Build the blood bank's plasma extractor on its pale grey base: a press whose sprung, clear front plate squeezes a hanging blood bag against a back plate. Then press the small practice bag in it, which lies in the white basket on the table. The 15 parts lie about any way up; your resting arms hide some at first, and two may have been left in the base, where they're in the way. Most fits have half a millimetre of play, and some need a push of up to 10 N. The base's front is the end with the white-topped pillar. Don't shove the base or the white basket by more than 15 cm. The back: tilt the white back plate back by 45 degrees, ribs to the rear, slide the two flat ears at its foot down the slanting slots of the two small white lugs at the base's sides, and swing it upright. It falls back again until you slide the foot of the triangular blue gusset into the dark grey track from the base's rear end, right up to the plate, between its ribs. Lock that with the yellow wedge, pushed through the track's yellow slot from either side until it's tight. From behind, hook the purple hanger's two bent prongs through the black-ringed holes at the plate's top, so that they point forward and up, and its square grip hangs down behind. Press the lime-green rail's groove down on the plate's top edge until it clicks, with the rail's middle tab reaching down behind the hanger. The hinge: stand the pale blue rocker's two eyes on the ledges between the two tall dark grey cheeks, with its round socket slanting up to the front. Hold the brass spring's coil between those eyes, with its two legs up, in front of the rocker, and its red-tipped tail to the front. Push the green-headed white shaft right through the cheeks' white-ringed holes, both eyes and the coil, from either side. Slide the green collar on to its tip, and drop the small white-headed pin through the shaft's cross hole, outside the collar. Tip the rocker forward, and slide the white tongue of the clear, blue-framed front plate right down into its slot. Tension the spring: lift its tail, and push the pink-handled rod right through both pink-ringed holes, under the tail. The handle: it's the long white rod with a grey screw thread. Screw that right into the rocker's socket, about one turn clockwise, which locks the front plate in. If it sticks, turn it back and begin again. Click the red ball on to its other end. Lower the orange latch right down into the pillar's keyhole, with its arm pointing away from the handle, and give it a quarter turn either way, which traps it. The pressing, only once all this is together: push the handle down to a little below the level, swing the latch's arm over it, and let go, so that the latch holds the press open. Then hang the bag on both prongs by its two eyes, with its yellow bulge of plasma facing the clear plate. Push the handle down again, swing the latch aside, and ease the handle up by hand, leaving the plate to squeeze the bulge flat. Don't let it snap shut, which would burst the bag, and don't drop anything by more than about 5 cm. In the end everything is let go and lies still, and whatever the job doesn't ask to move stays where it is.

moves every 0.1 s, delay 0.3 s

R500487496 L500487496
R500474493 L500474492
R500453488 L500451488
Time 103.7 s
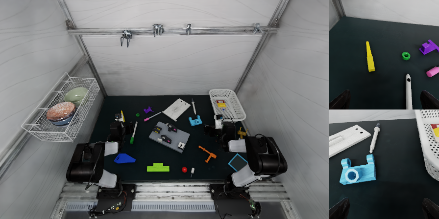C549 R578698383482549586598513513094 L429692385494545589599495509095

R501439485 L501435486
R496437482496500506500 L510435484497503492500
R491443478489500512500 L520445479491507484500
R484456467481500520500 L530465469484510475500
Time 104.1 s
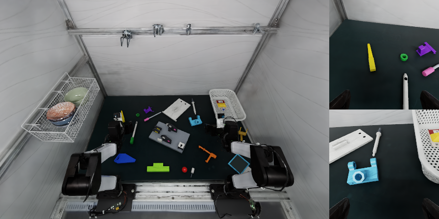C549 R578689380482547586598512513094 L429683382494543590599495509095

R479466456476500526500 L538479460480512469500
R476474446474500529500 L540485451479512467500
R475476441474500530500 L540484447479511466500
R477482444476500527500 L535483449481509469500
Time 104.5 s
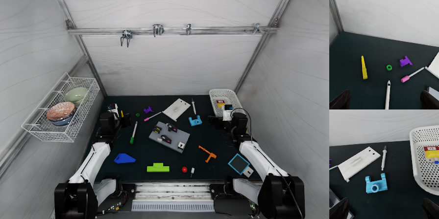C549 R577665376479545587597522512094 L434661378505544590598481503095

R479485448478500524500 L531483452483508472500
R483491458482500518500 L524487461486506478500
R485493467486499514500 L519490469489505483500
R489496478491499510500 L513492480493503489500
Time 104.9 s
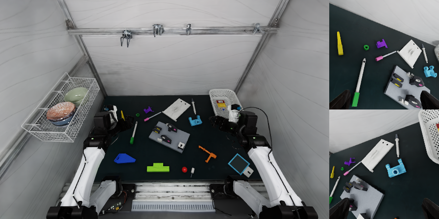C549 R571655362468553579588548504094 L444655364528554579589454500095

R492496487495499507500 L507492488496502493500
R494495493498498504500 L504491494499501496500
R494493496499498503500 L502489497
R495492497500498502500 L502488499
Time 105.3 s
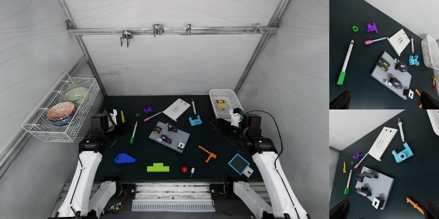C549 R568654353462558572581558495094 L449654356540558571581441503095

R495491498501498502500 L501488499503500498500
R496492499 L501490500
R497496499 L500494499
R498498499 L500496500
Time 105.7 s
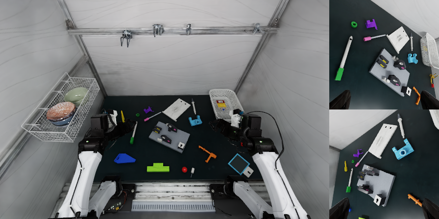C549 R568654352461559571580560494094 L449654355541558570579439504095

L500498501
hold
hold
hold
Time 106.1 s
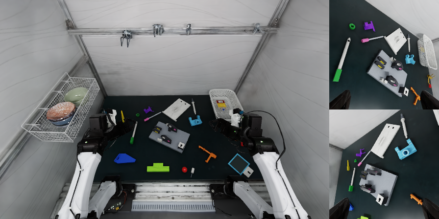C549 R567652352459558570579561495094 L449652354542557571579438503095

R493496506498495496460
R486492511495490491460
R474491519492483485460
R468499524489479479476
R464510521487477475486
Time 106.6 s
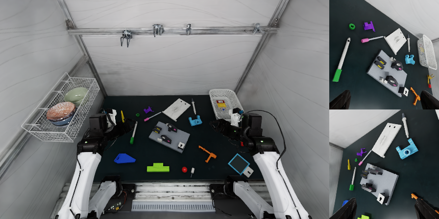C549 R565650352457558569580561498065 L449652354542557571579438503095

R464516518487475472500
R464519511490474472500
R464523508490473472500
R463532503490473471500
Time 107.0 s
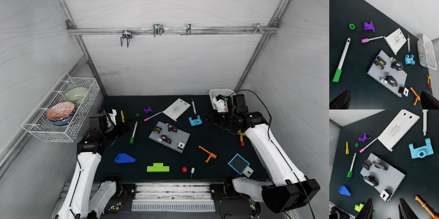C549 R551647362453572551587548513032 L449651354542556571579438503095

R462535500491472471500
R463540495491471471500
R464542492492470471500
R466546487493470471500
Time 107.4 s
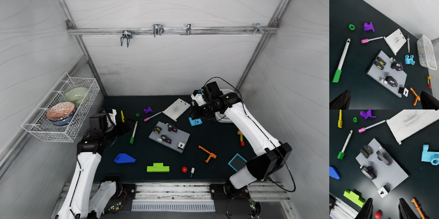C549 R534650367459586531588529537032 L449651355542556571579438503095

R467549483493469471500
R471553479493470472500
R473555478494470473500
R483553479494474476500
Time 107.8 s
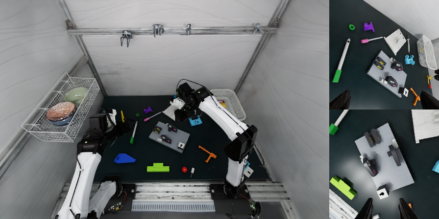C549 R518659367470594516579515560032 L449651355542556571579438503095

R490548482495478479500
R501539488497485484500
R507532494498491487500
R510522498499495490500
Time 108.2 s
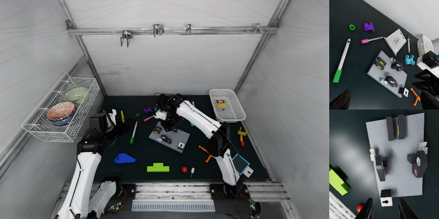C549 R502675360489599503556503583032 L449651355542556572579438503095

R510518499499497492500
R510517499498498492500
R510517498498498493500
R510516498497498493500
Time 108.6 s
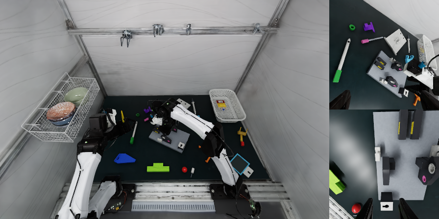C549 R500680358495600502548501588032 L449651355541556572579438503095

R509516498497498493500
R508512499498499494500
R507509498498500495500
R506505498498500497500
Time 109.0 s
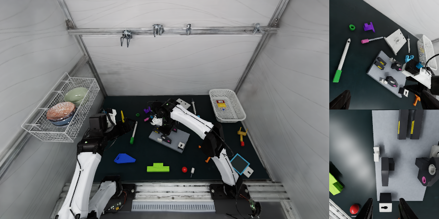C549 R501682358497600502547500588032 L449651355541556572579438503095

R504502498
R502501499
hold
hold
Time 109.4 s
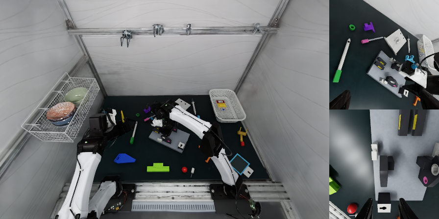C549 R502684358500600501546499589032 L449651355541556572579438503095

hold
hold
hold
hold
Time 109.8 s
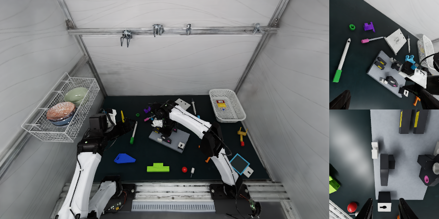C549 R502685357501600500546499589032 L449651355541556571579438503095

R500512499
R500521498501501501500
R499521498
R494510503505501505500
R489500508507501507500
R490498507507501507500
R491495506506501507500
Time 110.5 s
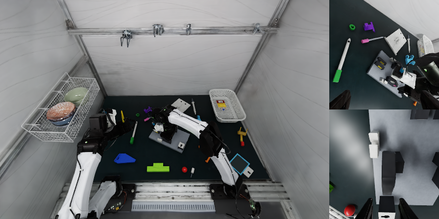C549 R505695355507600495546501589032 L449651355541556571579438503095

R492494505505501506500
R492491505505501506500
R493491505505501506500
R494494503504501505500
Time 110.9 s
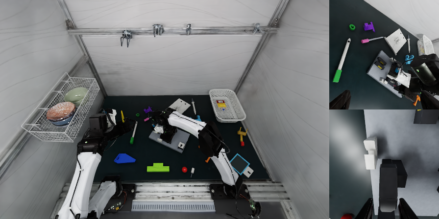C549 R504700355506600496546501589032 L449651355541556571579438503095

R495494503504501505500
R494491504505501505500
R494489504505501505500
R494485504505501505500
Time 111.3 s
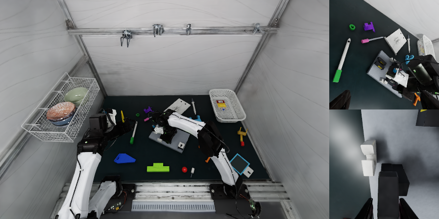C549 R504702356505600496546501589032 L449651355541556571579438503095

R494484504504501505468
R494484503504501505468
R495484503504501504488
R495484504504501504487
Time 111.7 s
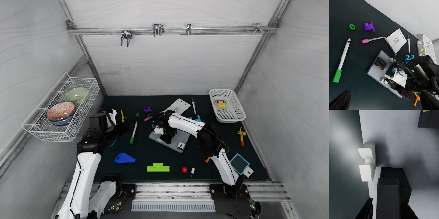C549 R504704356505600497546501589023 L449651355541556571579438503095

R495484504504501504487
R495485503504501504490
R495485503503501504490
R495485503503501504490
